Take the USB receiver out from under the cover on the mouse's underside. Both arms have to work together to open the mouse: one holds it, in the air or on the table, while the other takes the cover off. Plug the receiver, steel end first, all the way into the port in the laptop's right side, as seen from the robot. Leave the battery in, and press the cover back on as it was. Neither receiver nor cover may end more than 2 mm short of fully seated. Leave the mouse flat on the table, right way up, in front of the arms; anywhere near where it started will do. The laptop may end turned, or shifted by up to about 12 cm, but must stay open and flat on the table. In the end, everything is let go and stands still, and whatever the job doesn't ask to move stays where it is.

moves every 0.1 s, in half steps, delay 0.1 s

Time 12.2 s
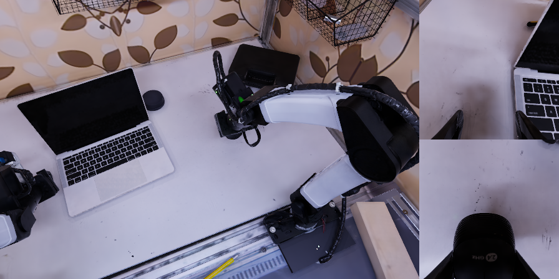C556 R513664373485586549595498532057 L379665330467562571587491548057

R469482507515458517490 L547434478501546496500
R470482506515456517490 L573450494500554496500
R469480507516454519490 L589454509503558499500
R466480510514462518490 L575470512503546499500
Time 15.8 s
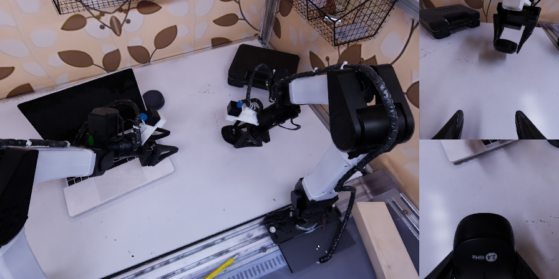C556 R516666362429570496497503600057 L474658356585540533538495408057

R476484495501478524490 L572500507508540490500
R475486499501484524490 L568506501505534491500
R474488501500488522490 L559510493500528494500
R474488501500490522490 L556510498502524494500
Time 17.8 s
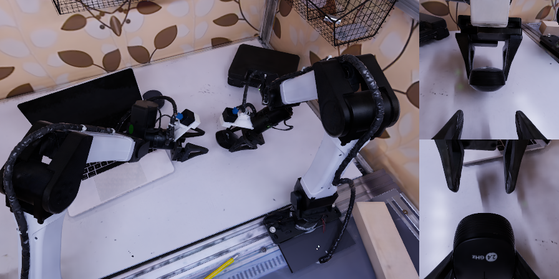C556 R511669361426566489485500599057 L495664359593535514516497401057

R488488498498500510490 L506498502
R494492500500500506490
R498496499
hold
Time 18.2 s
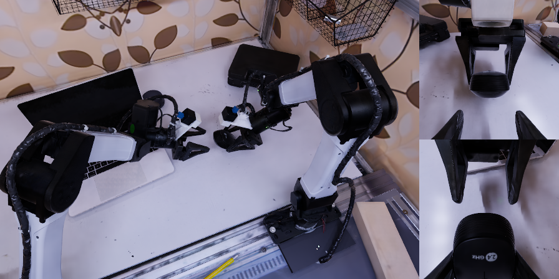C556 R509668361422562488485501599057 L495664359593534514516497401057

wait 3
L513504501
L525510503499500502500
L523510502
L522512504
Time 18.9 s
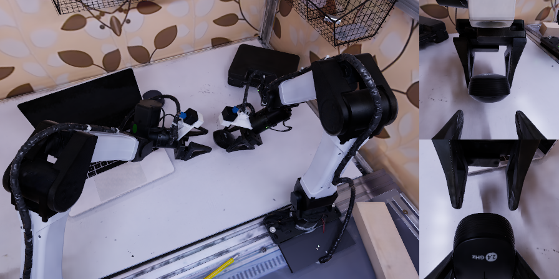C556 R509668360422561488485501599057 L499665359593534512514497401057

L517512507
L515510510
L514508508
L514502508
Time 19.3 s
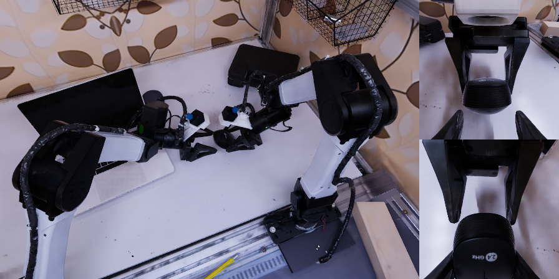C556 R509668360422561488485501599057 L501666359593535512514497401057

L512500509
L513498510
L515500506
L514500503
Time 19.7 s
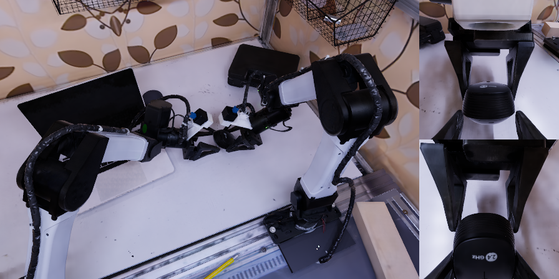C556 R509668360422561488485501599057 L503666360593535513515497401057

L510500502
L508498501
L508498501501498503491
L508498501501498503491
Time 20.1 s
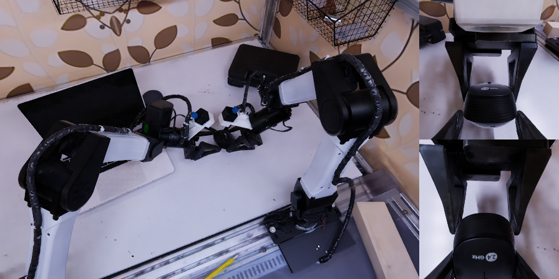C556 R509668360422562488485501599057 L504666360593535513516497401056

L506498500501500503491
L506498500
L506498500
L504498500
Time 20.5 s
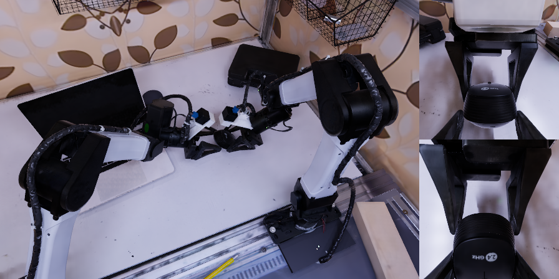C556 R510668361423562488485501599057 L504666361593535513516497401056

L504498500
L504498500
R496498499
R496498499
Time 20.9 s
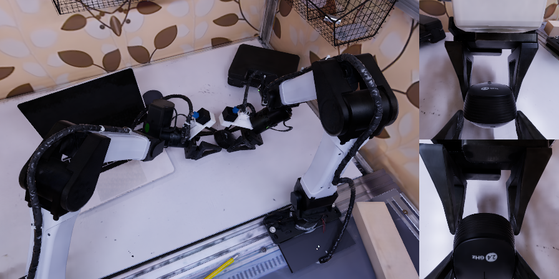C556 R510669361423563488485501599057 L504666361592536514516497401056

R494496498 L503496499
R494494498 L503494499
R493494497 L503492499501502496482
R494494498 L503492499501502496491
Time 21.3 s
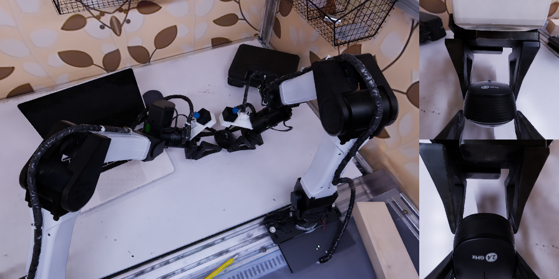C556 R510669361423563489486500599057 L504667361592537514517497401053

R494494498 L503492499501502496491
R494494498 L503492499501502496491
R494494498 L503492499
R494496498 L503492499
R501488498 L496502499
R506480500 L491510496
R513472501 L482518495
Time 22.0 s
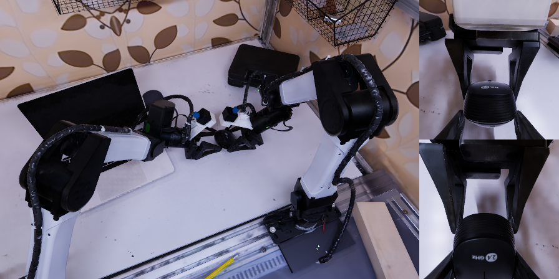C556 R510668361423563489486500599057 L504666361592537514516497401053

R516468502 L477528493
R519466501 L469542492
R521466502 L461556491495498507490
R518464503 L453564493492498510490
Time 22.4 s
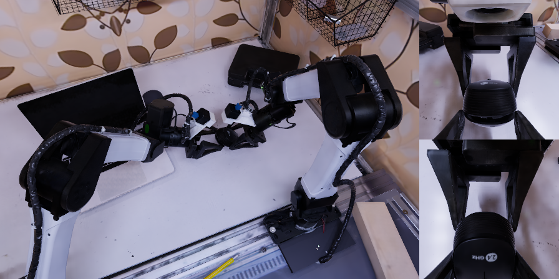C556 R512664360422562487485501599057 L505665360594533514514500401053

R521468508 L447572492491496512490
R526476510 L446572490490496513490
R529480513503502493490 L442576490490496513490
R526460510501502492490 L446566494491496512490
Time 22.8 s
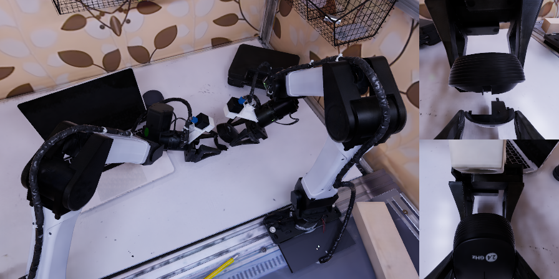C556 R511659360420558486484502599057 L504668359593534513513501401053

R519438507500504494490 L451558494489496511490
R517440507500504494490 L458552492487496510490
R502440494492508505490 L460548493486496509490
R488446482479510515490 L460548493486496509490
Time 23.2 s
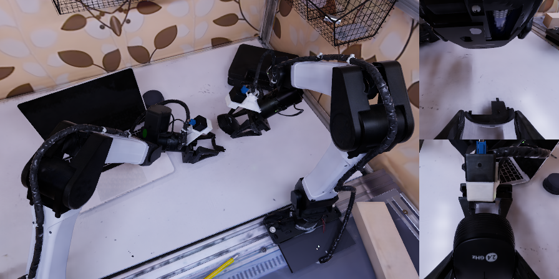C556 R511649361419556487484500599057 L502670360593535514513503401053

R489460485478510513490 L460548493486496509490
R477458482475512520490 L465544491486496508529
R469458481473514526490 L478532491490498505529
R460454476469516531490 L488484491495500502519
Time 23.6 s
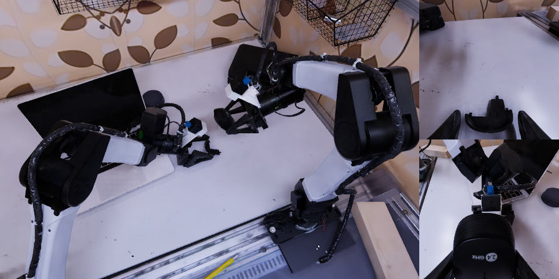C556 R507640357412544485487508599057 L497675359591539514516499401072

R454452480467518535490 L491440495
R455450489470518533490 L482408495498500493500
R457450500474520535490 L474380496499498487500
R466456517481518527490 L477384498502498484500
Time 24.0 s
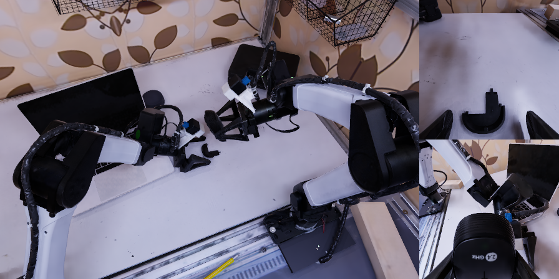C556 R499634348405524482488524596057 L495673357591541512516494401081

R466452526485520527490 L472388494495498479500
R462446530488522525490 L471394487490498475500
R461442528489524528490 L465390484487496472500
R459432527492528531490 L462376487491496469500
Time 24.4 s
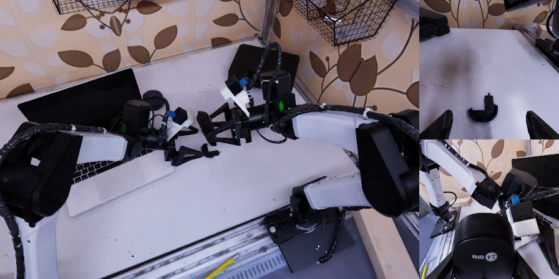C556 R493630343402508480485539591057 L488661356593533513518486403081

R460426532493534534490 L463366490494496466500
R459426533490538537490 L466364489494498466500
R474432544497540531490 L465366486494500466491
R490442554503538525490 L465368486492500465491
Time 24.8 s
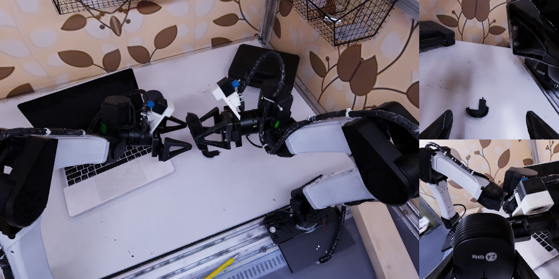C556 R488626339402499479481546587057 L482649355596522515520477405079

R500452560507538520490 L463370484493500467482
R502466556507534516490 L462368483493502467482
R500476556506534511490 L460366480493502467482
R501480554506532511490 L460366480493502467484
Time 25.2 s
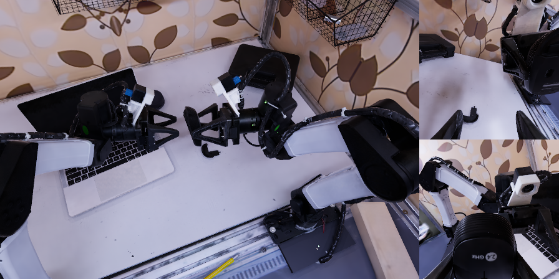C556 R487621340402493483482545587057 L476636353598509515518466408055

R499486551505530508490 L475394482499502476490
R500488543503526508490 L481396482500502478500
R501492535502522505490 L488400480502502479500
R503494527501516503490 L486402482502500479500
